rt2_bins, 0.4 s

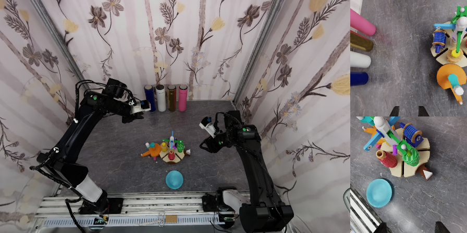R 210 -210 248, 28 53 -80, 65 -72 -24, 45. L 338 100 314, 32 -54 -77, -94 -11 -32, 19. Camera -141 -59 877, 64 -1 -77, -2 -100 0

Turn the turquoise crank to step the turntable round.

0 128 128 128 128 128 128 139 112 145 130 107 145 118 210
